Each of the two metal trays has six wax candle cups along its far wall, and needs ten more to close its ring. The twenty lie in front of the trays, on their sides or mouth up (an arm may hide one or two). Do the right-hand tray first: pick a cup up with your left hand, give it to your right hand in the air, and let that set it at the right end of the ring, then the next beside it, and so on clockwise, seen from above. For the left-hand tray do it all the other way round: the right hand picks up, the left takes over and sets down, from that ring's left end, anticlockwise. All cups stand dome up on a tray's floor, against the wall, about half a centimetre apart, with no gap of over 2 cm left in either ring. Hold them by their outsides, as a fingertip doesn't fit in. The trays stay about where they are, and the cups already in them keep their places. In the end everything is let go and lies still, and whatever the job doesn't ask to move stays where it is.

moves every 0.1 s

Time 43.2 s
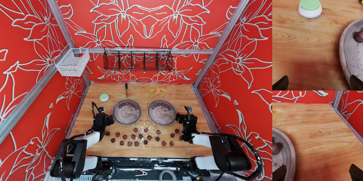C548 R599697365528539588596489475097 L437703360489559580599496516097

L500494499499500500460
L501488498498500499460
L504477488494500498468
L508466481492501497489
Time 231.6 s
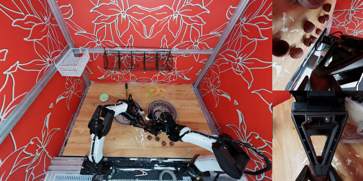C548 R515691333417551523540525588029 L515691335581535453543410507034

L500500500500500500490
hold
hold
hold
R500501500500500500523 L500501500500500501506
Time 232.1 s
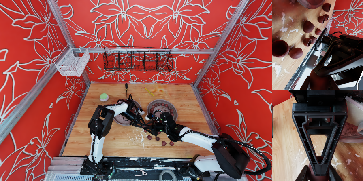C548 R515691333417551523540525588033 L515691335581535453543410507028

R500501500500500500523
R500500500500500500514
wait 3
R500500500 L499501500
L499500501
R505502497 L496499503500498501500
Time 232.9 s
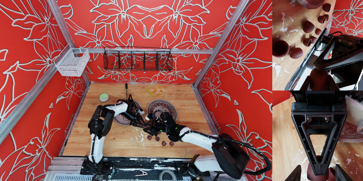C548 R515691333418552523541525588051 L515691335581535453543410507028

R510504494500501500500 L492498505501497500500
R512504492499502499500 L489496507501496501500
R511501492499502499500 L487494507502495502500
R507496496497504496500 L485492508504496505500
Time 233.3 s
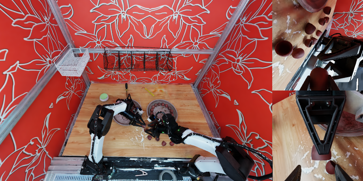C548 R519692331419552525542525587051 L514691337582536455544410508028

R506496498494507493500 L485489507507498508500
R503497501489510489500 L478488514510499512500
R499494505487512486500 L471488522512500515500
R497496504487512486496 L463490528513500516500
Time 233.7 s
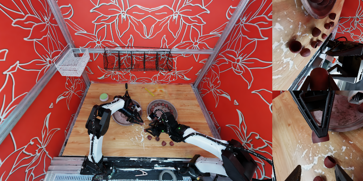C548 R519689332426561528552527581050 L508689343578548460553415502028

R499503503487512486500 L459495527512501517500
R502513501486511485500 L457502524510502517500
R503514499489508488500 L469506513505502513500
R501510500490508489500 L469510513504502513500
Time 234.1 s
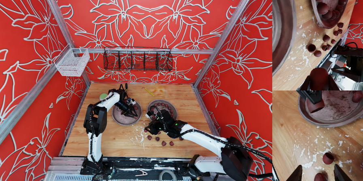C548 R520690333436572527563529572048 L498687353571562467564423493028

R499507501490508490500 L467511516504502513500
R496506503490509489500 L462509524506502514500
R497505502492507492500 L469506518505502511500
R498507501492507491500 L468507517505502511500
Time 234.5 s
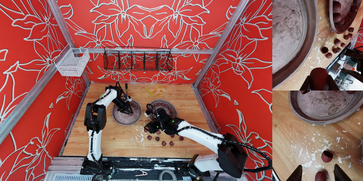C548 R519691335443578526570529565048 L490688360565570472571430489028

R499508501491507490500 L467508517505503512500
R496507502490508489500 L463509523506503514500
R497505501492506491500 L469507517504502511500
R499507499492507491500 L467508516504501512500
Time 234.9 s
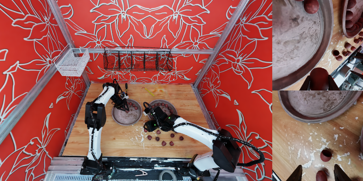C548 R518692336451584524577528558048 L482690367557579476577439484028

R500509499491507489500 L466509517505502514500
R498510500490508488500 L463510523507502516500
R497511500488510487500 L459511527509502519500
R500512498488511486500 L459512525509502520500
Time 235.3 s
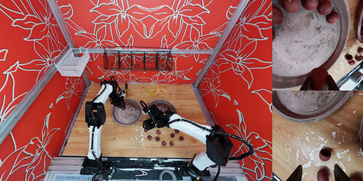C548 R518693337461590520583526549048 L474691375546587482584450479028

R501511497489509487500 L465511520508502518500
R503512496488509486500 L469512517508501518500
R503512495488509486500 L472512516509501518500
R502512495489509487500 L475511517510501517500
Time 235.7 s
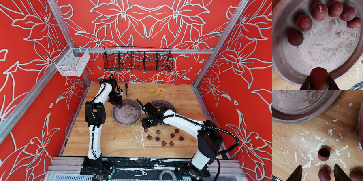C548 R517695339472595514590521538048 L466694380531594488591467475028

R503510493491506490500 L481508514508501513500
R504511492491506489500 L484508511509500513500
R503511494491507488500 L485508510510500514500
R502512495490507488500 L486507509511500515500
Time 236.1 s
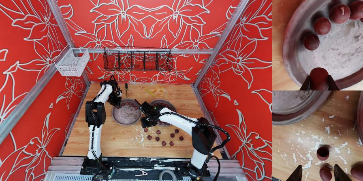C548 R517698339480598508594517528048 L461700382518598492594481472028

R503511494491506489500 L490496511512500513500
R505511492492505489500 L492490513514499511500
R504511493492505489500 L492489512514499511500
R503513493492505489500 L492493510513498512500
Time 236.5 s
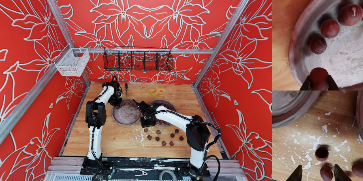C548 R517700339487599502597512521048 L459702383507600499595493470028

R503512493493504491500 L493493509511498510500
R504509492495502492500 L494491509510498507500
R503506493496501494500 L494489508508498504500
R502504494497500495500 L494487507507498502500
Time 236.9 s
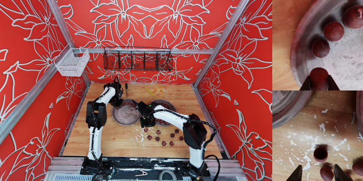C548 R517701339491600499598509518048 L459703384502600502595499469028

R501505495498499495500 L495486506507498502500
R501505494498499495500 L495486505506498502500
R501505495498499496500 L496488505506498501500
R502503497 L497493503503499501500
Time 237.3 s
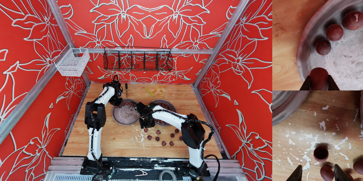C548 R517702337494600498598506518048 L458699385501600507595501470028

R502500499
L500503500
L500503500
L500503500
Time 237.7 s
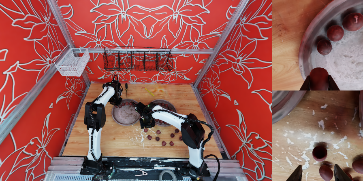C548 R518702337495600497598505518048 L458699385500600508596502470028

L500503500
L501503500
L501503500
L500503500
L500503501
L500503501
L501503501
L501502500
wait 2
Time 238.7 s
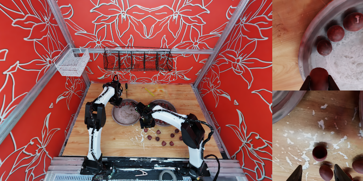C548 R518702337495600497598505518048 L458700385500600507596502470028

hold
R501509500499499499500 L501508499498500500500
R501515499499498497500 L502516498497500500500
R502519499498498497500 L502519498496500500500
R502520499498498496500 L502519498496500500500
R502518498498498497500 L501516498496500500500
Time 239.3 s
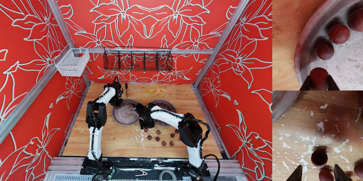C548 R518706337498600495598503518048 L458705385499600503595502470028

R502517498498498497500 L501514498497500500500
R502515498498498497500 L501511499497500500500
R502513498498498497500 L501507500
R502512498498498497500 L501507500
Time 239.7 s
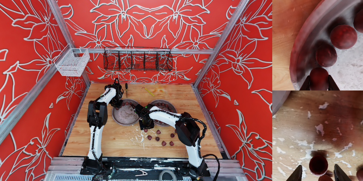C548 R518710337500600493598501518048 L458708385499600501595501470028

R501511498498498498500 L501507499498500500500
R501511499498498498500 L501508499
R500508499 L501508499
R500505500 L501505499
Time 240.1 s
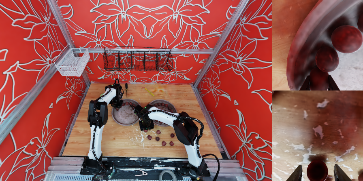C548 R519712336502600491598500518048 L458710385499600499595501470028

R499503500 L501502499
hold
hold
hold
hold
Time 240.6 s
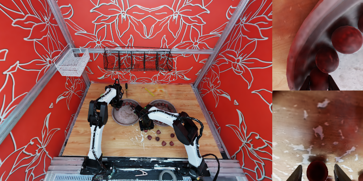C548 R519713336502600491598499519048 L458710385499600499595501470028

L501501499
L501501498
L501501498
L501501498
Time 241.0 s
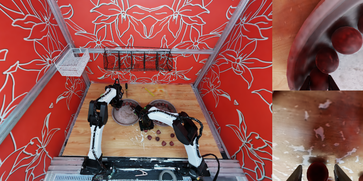C548 R519713337502600491598500520048 L458710385499600500595501470028

L501501498
L501501498
L501501498
L501501498
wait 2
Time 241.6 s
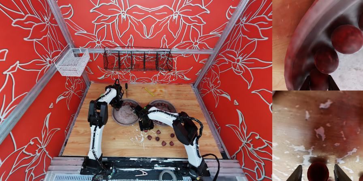C548 R518713337502600491598500520048 L458711384499600499595501470028

hold
hold
R500500500500501500476 L500499501500500500514
R500500500500501500476 L500499501500500500511
